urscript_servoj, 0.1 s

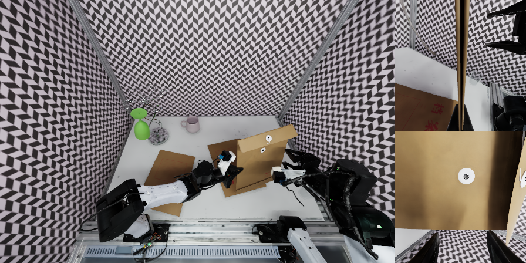R joints -3 33 59 -51 -15 -97, 215 -271 316, 88 21 -43, 42 9 90, 57. L joints -59 89 43 43 14 -18, 211 -112 224, 30 -95 -6, -89 -30 33, 2. Camera -42 66 798, 63 1 -78, 0 -100 -1
servoj([-0.0441, 0.5815, 1.0291, -0.8835, -0.2536, -1.6902]) # right
rq_move(100) # right
servoj([-1.0244, 1.5549, 0.7436, 0.7560, 0.2402, -0.3098]) # left
rq_move(250) # left

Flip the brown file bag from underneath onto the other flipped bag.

servoj([-0.1161, 0.4592, 0.9066, -0.7072, -0.3365, -1.6759]) # right
rq_move(114) # right
servoj([-1.0426, 1.5572, 0.7341, 0.6830, 0.3001, -0.2796]) # left
rq_move(255) # left
